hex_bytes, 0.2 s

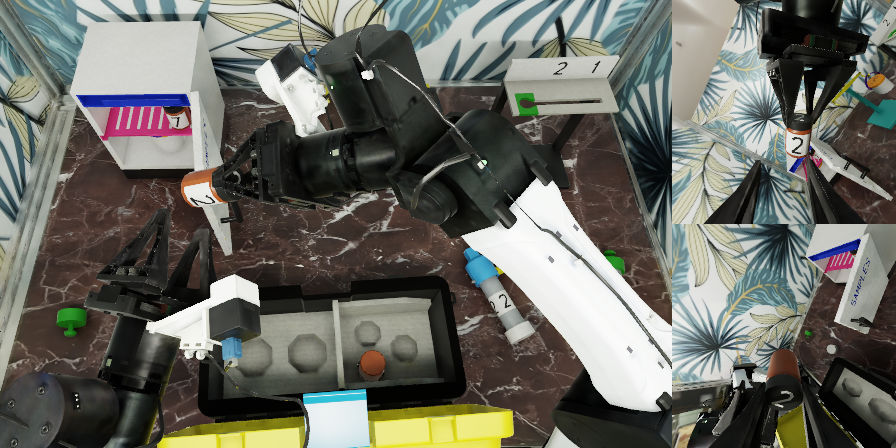R -98 436 269, -88 47 12, 48 81 33, 35. L -146 440 215, 21 -13 97, 51 86 0, 46. Camera 843, 0 89 45, 100 0 0

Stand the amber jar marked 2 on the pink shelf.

7F980C80580C7FB7FEB358008008008197FB7E1830
